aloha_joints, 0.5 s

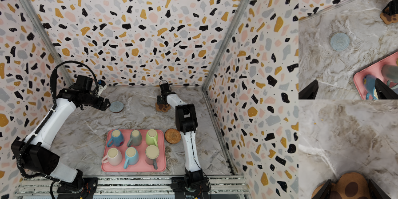R joints 12 140 111 -29 5 10, 584 -196 21, 55 3 -84, 3 -100 -2, 60. L joints -13 90 92 -59 7 10, 374 198 258, 52 -25 -82, -43 -90 1, 91. Camera -137 -56 886, 65 -2 -76, -1 -100 2
[-0.232, 1.563, 1.607, -1.032, 0.128, 0.179, 0.99, 0.214, 2.451, 1.944, -0.510, 0.081, 0.167, 0.65]

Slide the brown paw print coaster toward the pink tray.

[-0.232, 1.563, 1.607, -1.032, 0.128, 0.179, 0.99, 0.223, 2.483, 1.921, -0.408, 0.131, 0.189, 0.67]
